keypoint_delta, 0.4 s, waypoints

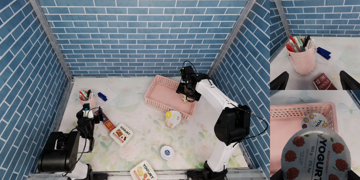R 340 708 557, 27 89 37, 85 -4 -52, 86. L -255 752 473, -12 18 98, 99 3 11, 92. Camera 874, 1 77 64, 100 -1 0

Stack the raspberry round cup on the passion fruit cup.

R546514554496493501479501530 L500500500
